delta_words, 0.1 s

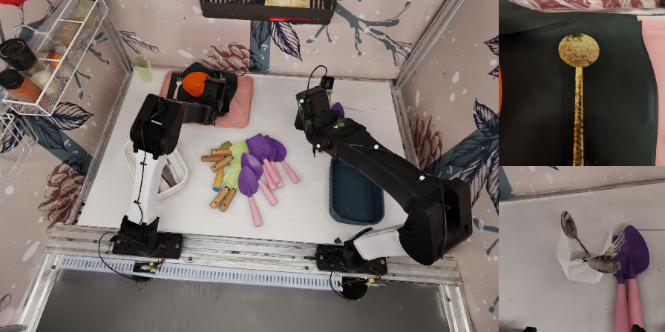R 203 628 498, 19 59 79, 97 1 -24, 55. L -113 825 727, 6 60 80, 100 0 -8, 6. Camera 843, 1 89 45, 100 -1 0

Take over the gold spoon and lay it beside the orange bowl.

R right 2 up 3 away 1 tipaway 1 tipright 1 open 1 L left 2 away 5 tipaway 1 close 6
